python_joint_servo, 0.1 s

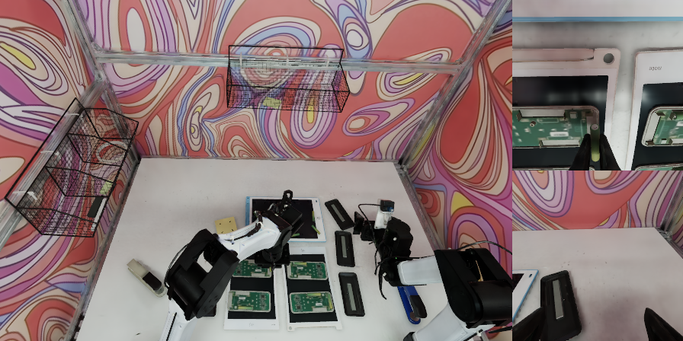R joints 2 97 25 53 4 3, 413 -308 95, 94 -5 -33, -6 -100 -2, 91. L joints -45 117 84 -54 0 -42, 276 32 36, 2 -3 -100, -4 -100 2, 7. Camera -87 114 894, 66 -4 -75, -3 -100 3
right.servo_j([0.036, 1.695, 0.434, 0.934, 0.070, 0.054])
right.gripper.move(0.091)
left.servo_j([-0.789, 2.045, 1.469, -0.948, -0.004, -0.735])
left.gripper.move(0.007)

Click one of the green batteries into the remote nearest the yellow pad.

left.servo_j([-0.787, 2.054, 1.459, -0.945, -0.004, -0.731])
left.gripper.move(0.000)
